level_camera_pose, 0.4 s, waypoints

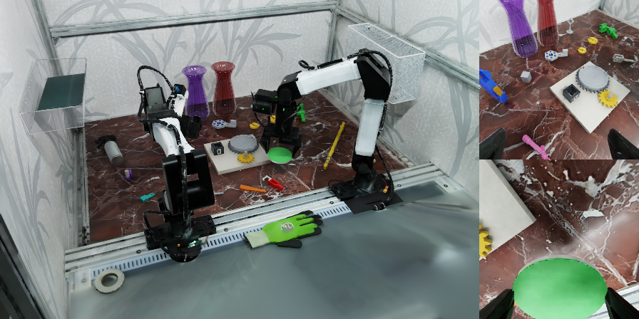R 136 771 1078, -4 100 3, 97 4 -23, 83. L -171 643 1055, 29 48 83, 94 -1 -33, 94. Camera 861, 0 60 80, 100 0 0
R534693520496600503597504477083 L457661514529548583594499467094

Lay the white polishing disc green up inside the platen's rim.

R511691543501600502587500450042
